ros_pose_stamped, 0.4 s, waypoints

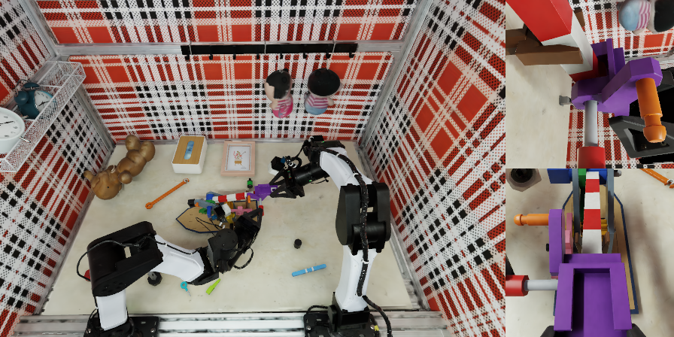R 369 -133 171, -5 82 -57, 100 5 -2, 40. L 291 -84 151, 84 -54 -10, 1 -17 99, 15. Camera -133 -64 879, 64 0 -77, -1 -100 -1
right_pose: {position: {x: 0.3687, y: -0.1331, z: 0.1708}, orientation: {x: -0.613, y: -0.637, z: -0.315, w: 0.344}}
right_gripper: {position: 0.0397}
left_pose: {position: {x: 0.2913, y: -0.0844, z: 0.1512}, orientation: {x: 0.673, y: 0.309, z: 0.361, w: 0.567}}
left_gripper: {position: 0.0150}

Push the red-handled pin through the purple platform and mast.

right_pose: {position: {x: 0.3723, y: -0.1334, z: 0.1707}, orientation: {x: -0.608, y: -0.642, z: -0.321, w: 0.340}}
right_gripper: {position: 0.0000}
left_pose: {position: {x: 0.2997, y: -0.0849, z: 0.1502}, orientation: {x: 0.674, y: 0.309, z: 0.362, w: 0.565}}
left_gripper: {position: 0.0000}
